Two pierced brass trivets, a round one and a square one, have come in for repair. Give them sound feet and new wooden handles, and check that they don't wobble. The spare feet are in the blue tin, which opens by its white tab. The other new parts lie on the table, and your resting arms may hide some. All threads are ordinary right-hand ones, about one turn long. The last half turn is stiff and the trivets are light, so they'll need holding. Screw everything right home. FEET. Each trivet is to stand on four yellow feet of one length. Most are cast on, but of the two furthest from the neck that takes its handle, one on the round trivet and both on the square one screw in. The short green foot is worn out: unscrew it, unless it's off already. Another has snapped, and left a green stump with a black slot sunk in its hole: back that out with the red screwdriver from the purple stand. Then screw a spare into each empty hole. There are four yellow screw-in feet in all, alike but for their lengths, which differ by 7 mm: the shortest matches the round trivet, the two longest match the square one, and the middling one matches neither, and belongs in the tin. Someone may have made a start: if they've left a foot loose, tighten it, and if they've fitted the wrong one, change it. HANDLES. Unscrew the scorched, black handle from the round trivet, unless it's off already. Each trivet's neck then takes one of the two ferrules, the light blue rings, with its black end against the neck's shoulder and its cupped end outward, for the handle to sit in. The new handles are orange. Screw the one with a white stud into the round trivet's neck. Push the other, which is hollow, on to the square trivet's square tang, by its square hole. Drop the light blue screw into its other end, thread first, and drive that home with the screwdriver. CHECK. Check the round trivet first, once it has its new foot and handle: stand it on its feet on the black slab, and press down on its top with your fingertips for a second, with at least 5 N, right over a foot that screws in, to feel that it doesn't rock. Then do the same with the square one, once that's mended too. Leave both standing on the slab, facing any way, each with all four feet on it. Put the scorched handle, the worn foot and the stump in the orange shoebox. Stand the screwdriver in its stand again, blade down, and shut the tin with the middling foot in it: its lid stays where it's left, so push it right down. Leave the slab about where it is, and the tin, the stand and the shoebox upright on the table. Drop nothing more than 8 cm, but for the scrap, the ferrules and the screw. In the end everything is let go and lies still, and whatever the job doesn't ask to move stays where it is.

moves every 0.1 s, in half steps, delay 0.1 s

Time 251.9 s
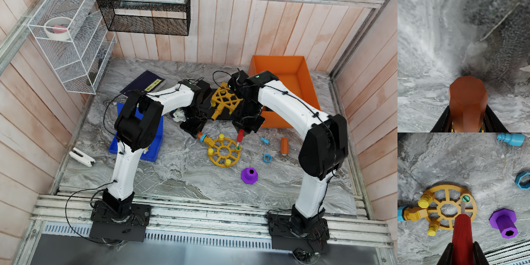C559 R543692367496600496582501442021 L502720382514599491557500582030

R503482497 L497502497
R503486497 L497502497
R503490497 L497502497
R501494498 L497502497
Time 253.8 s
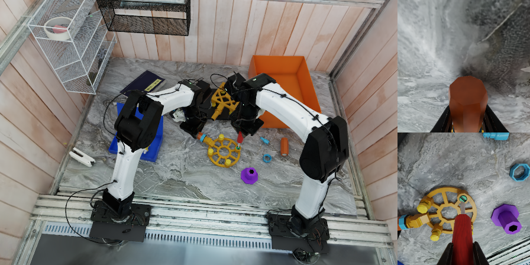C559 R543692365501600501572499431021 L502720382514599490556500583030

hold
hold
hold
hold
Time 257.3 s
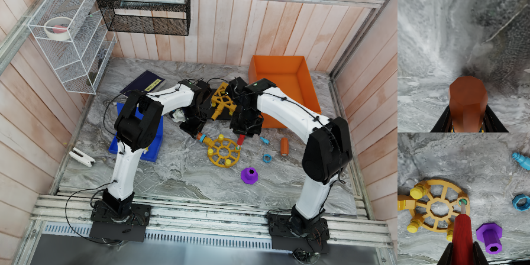C559 R543696365500600501600500493021 L502720381514599490556501583030

R500504506500328494490
R501504504500328494490
R498504506500326494490
R498504506500326494490
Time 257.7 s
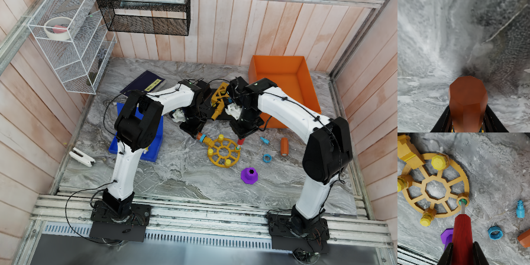C559 R543695365500600501573499568021 L502720381514599490556501583030

R497504503500326492490
R497504503498328493490
R495504503498328493490
R495504503498328493490
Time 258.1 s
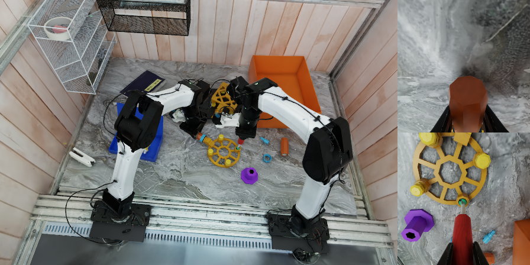C559 R544695365500600502500498600021 L502720382514599490556501583030

R493504504498326493490
R492504506498326493490
R492504506499374496490
R493504504499420498490
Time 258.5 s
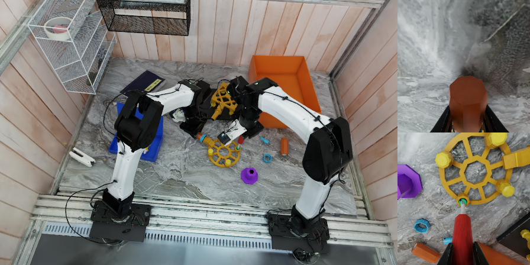C559 R544695365500600502429498571021 L502720382514599490556501583030

R493504504499460498490
R493504504499478498490
R493504504499488498490
R493504504498494499490
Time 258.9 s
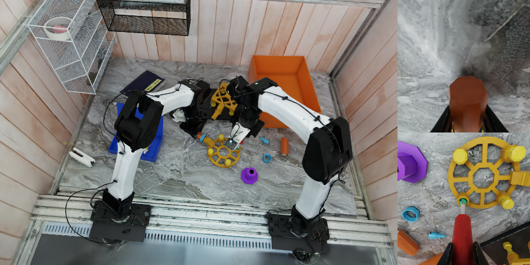C559 R544695365500600502419499558021 L502720382514599490556501583030

R494504505
R494504505
R495504503
R496504501
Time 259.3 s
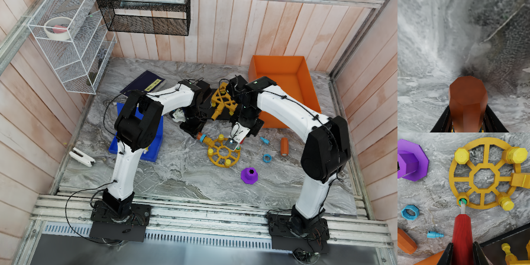C559 R544695365500600501418500557021 L502720382514599490556501583030

R498504501
R498504501
R498504501
R498504499
R498504499
R498504499
R500504500
R500504500
R498504499
R498504499500514500490
R498504499500528500490
R500496500500528500490
R500486500500520500490
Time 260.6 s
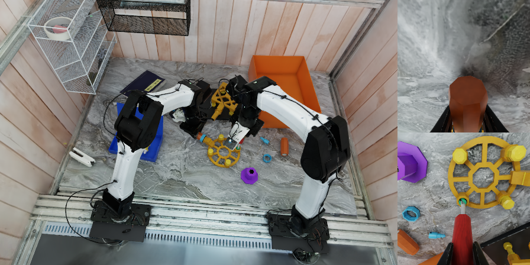C559 R544695365501600501422500563021 L502720382514599490556501583030

R500478500500512500490
R499468502500508500490
R500470500501506502490
R501470498503506503490
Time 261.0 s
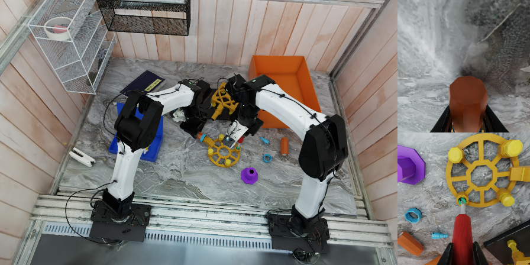C559 R544695367502600500424501565021 L502720382514599491557499582030

R500472494501506504490 L497502495
R498474493501504504490 L497502495
R498474491501504504490 L497502495
R498474491501504504490 L497502495
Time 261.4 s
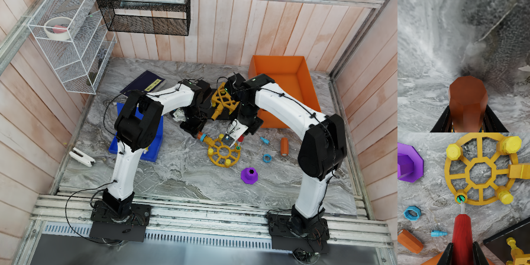C559 R544694367503600501425501566021 L502720382514599491557499582030

R499476489 L497502495
R500478492 L497502495
R498482491 L497502495
R498484493 L497502495
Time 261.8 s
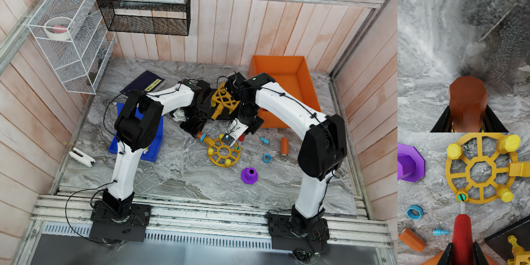C559 R544693366503600501426502567021 L502720382514599491557499582030

R497486495 L497502495
R496492499 L497502495
L497502497
L497502497
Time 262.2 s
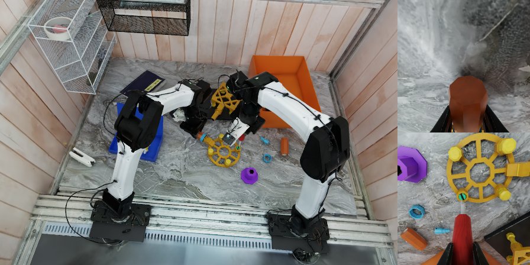C559 R544691366501600502426500567021 L502720382514599491557500583030

L497502497
L497502497
hold
hold
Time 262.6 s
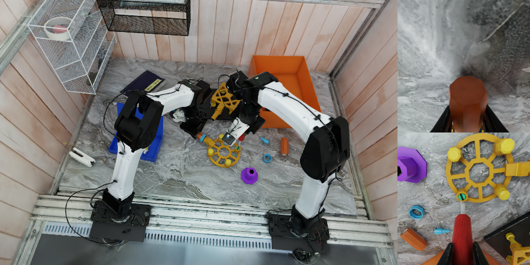C559 R544691366501600502426500567021 L502721382514598490556500583030

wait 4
R500504500499544502490
R501504498501590504490
R501506498500626506490
R501506496500646506490
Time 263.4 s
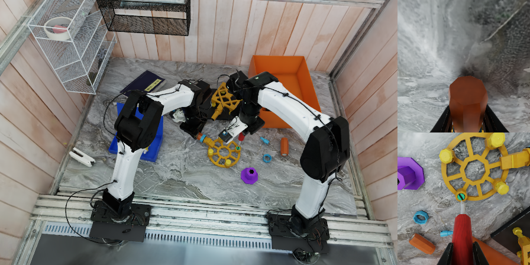C559 R544691366501600502449499586021 L502721382514598490556500583030

R502506492498656506490
R504504493500660506490
R504504493500664506490
R504502495500664506490
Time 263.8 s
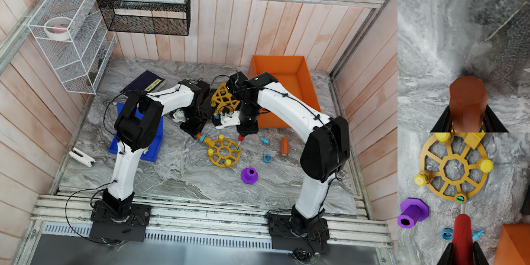C559 R544692366501600501520499598021 L502721381514598490556500583030

R501500496502666507490
R501498496502666507490
R501498496502666507490
R502498499503664505490
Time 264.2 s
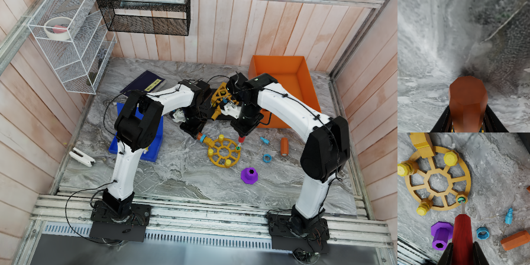C559 R543692365501600500584499555021 L502721381514598490556500583030

R502498499503664505490
R502498499503666505490
R502498499503666505490
R502500499503666503490
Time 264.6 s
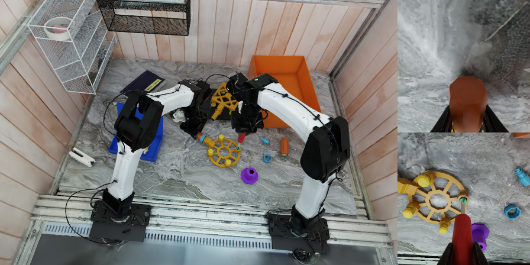C559 R543692365500600499598500480021 L502721381514598490556501583030

R502500499504620501490
R504500499504576501490
R504500499504538499490
R504498499504520499490
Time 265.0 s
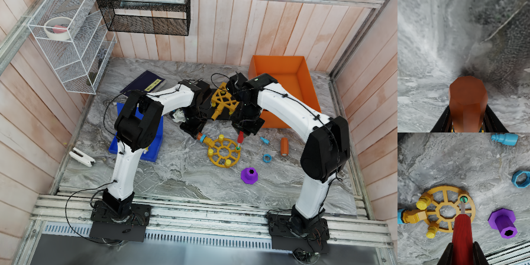C559 R543692365499600499578500437021 L502721381514598490556501583030

R504498499504510499490
R504498499504506499490
R504498499
hold
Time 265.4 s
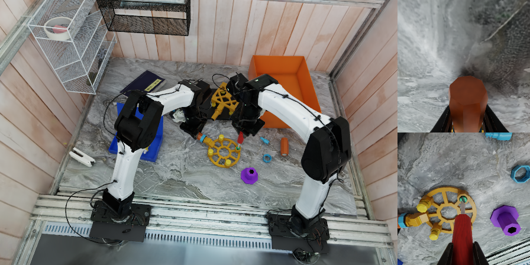C559 R543692365499600500574501433021 L502721381514598490556500583030

R503500503
R503500503
R504502501
hold
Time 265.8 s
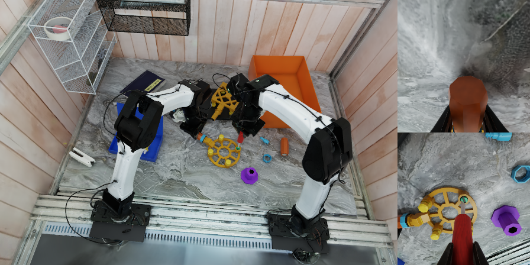C559 R543692365499600501574502433021 L502721381514598490556500583030

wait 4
R498500499
R496500499499498498490
R498500499
hold
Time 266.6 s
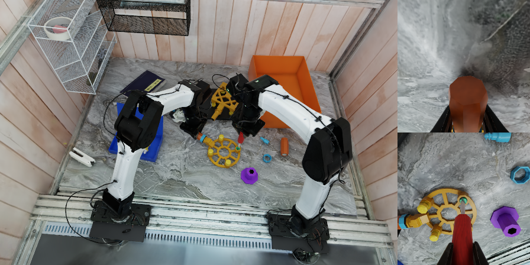C559 R543692365500600502575501434021 L502721381514598490556500583030

R499504502
R501508502
R501512502
R499516502
R499520502
R501524502
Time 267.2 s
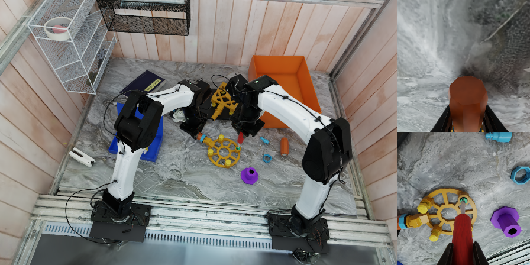C559 R543693365500600502575501434021 L502721381514598490556500583030

R501520502
R499516502
R499512502
R501512502
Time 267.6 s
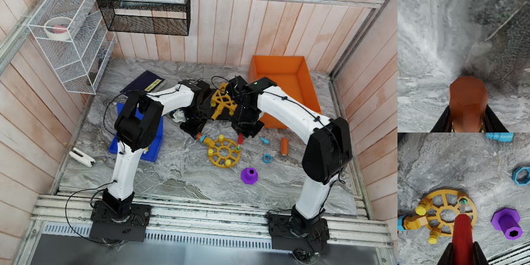C559 R543694365500600502575501434021 L502721381514598490556500583030

R501512502
R502512501
R502510501
R502510501
R500510500
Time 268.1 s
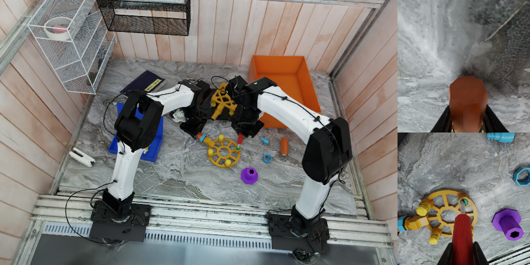C559 R543694365500600502575501434021 L502721381514598490556501583030

R500510500
R500510500
R500510500
R500508500
R501508498
R501508498
R501508498
R501508498
R501508498
R501506498
R501506498
R501508498
R501506498
R500502500
R500498500
hold
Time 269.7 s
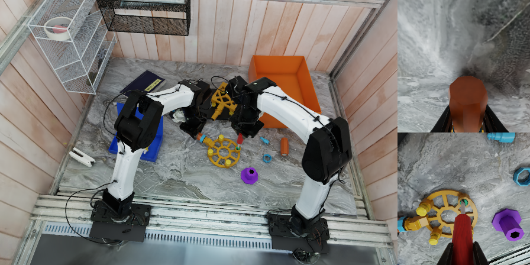C559 R543694365500600502575501434021 L502721381514598489556501583030

hold
R499498498498494499490
R497498497498488499490
R496500499498484499490
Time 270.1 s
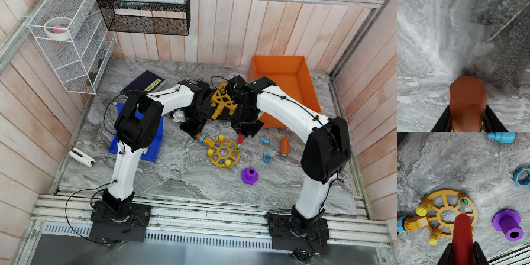C559 R543694366501600502576500435021 L502721381514598489556501583030

R494500498498482499490
R497500497498494499490
R501500498498506499490
R502500499500516500490
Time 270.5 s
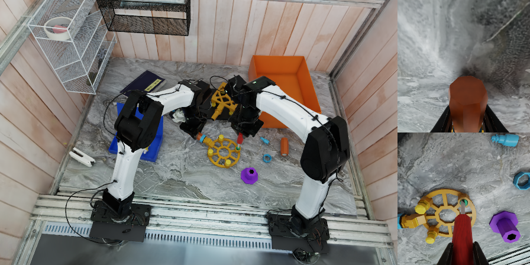C559 R543694366501600501579500439021 L502721381514598490556501583030

R505500497500524500490
R507500498500528500490
R507500498499532502490
R503504497498512499490
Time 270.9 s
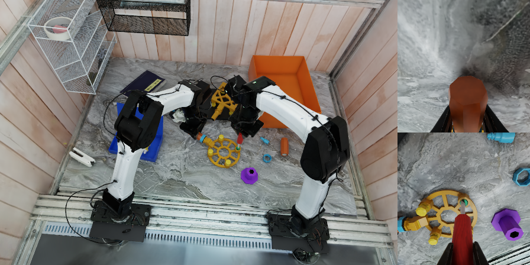C559 R543694366501600501573500432021 L502721381514598490556501583030

R499508498498494499490
R499508498498490499490
R499508498498492499490
R499508498
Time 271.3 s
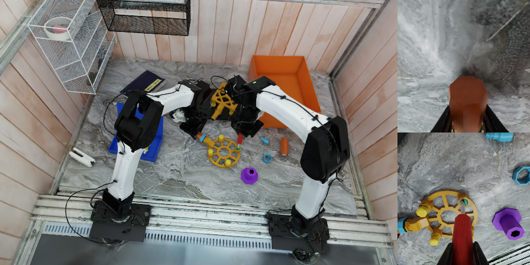C559 R543694366501600501574500433021 L502721381514598490556501583030

R499508498
R501508498
R501508498
R501508498
R499508498
R501508498
R501508498
R501508498
R499508496
R501508496
R501494496
R501482496
R499470498
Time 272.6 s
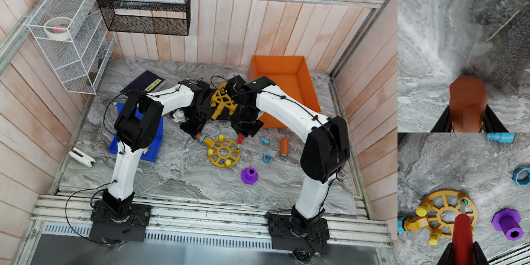C559 R543694366501600501575500434021 L502721381514598490556500583030

R501458498
R501460496
R501462496
R501466496 L497500497
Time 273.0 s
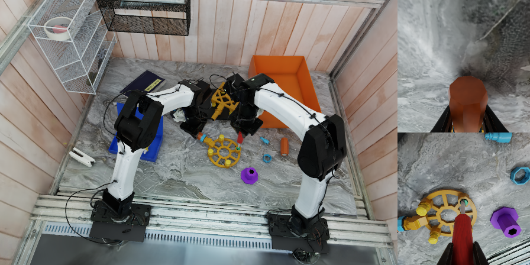C559 R543693366503600498575497434021 L503721382515598490558499582030

R501468498505500504490 L497500497
R500468500505500504490 L497500497
R499468502507500504490 L497500497
R499470502507500504490 L497500497
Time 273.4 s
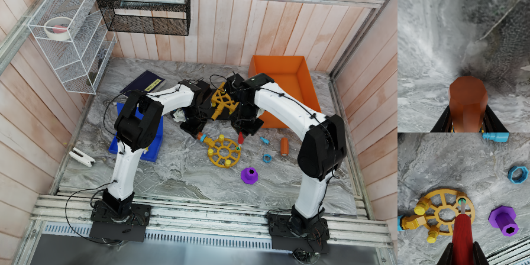C559 R543692365503600498575497434021 L503721382515598490558499582030

R500476500505500504490 L497500497
R501480498
R500482500
R500486500
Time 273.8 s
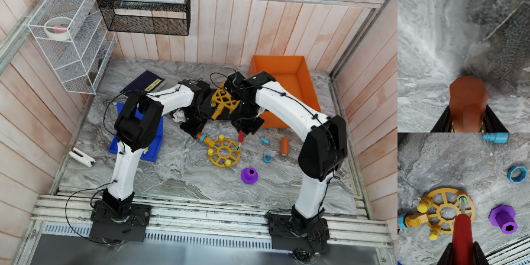C559 R543690365502600500575498434021 L502721382514598490557500582030

R500494500
hold
hold
hold
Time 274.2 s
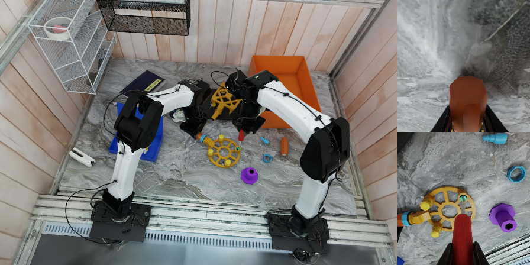C559 R543689365501600501575499434021 L502721381514598490556500583030

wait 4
R500514500499546502490
R498524499498592506490
R498522499498586506490
R496514499501560504490
R495506503501532504490
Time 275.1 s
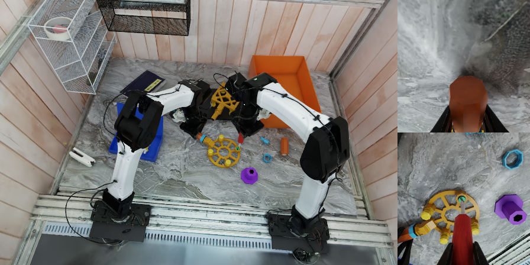C559 R543691365501600500550499414021 L502721381514598490556500583030

R498504501501518502490
R498504499499512502490
R498504499499508502490
hold
